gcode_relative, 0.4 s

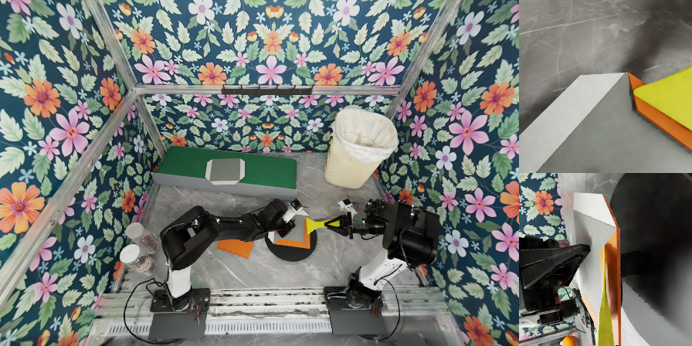R 233 -243 112, 21 91 -36, -9 -35 -93, 7. L 267 -109 89, 40 -68 -61, -86 -51 0, 0. Camera -146 42 898, 64 -2 -77, -2 -100 1

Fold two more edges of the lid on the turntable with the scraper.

T1 G91 G1 X24.7 Y-3.9 Z7.7 A-4.3 B-0.2 C-2.7 S0.0
T2 G91 G1 X0.4 Y-0.8 Z1.6 A-0.4 B-0.3 C0.0 S0.0
